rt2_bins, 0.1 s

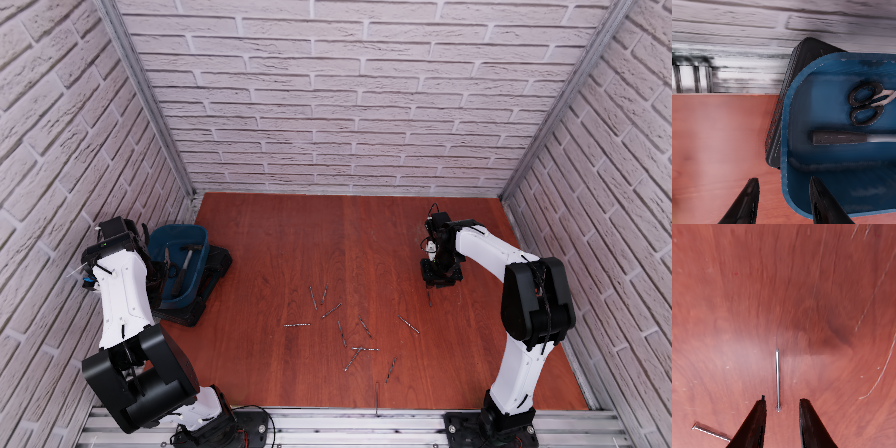R 353 -232 48, -2 0 -100, 0 -100 0, 22. L 249 483 166, 13 21 -97, 99 2 13, 35. Camera -106 74 887, 63 -2 -78, 0 -100 3

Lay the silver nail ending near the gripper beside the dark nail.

0 126 130 128 128 128 136 192 128 128 128 128 128 128 152
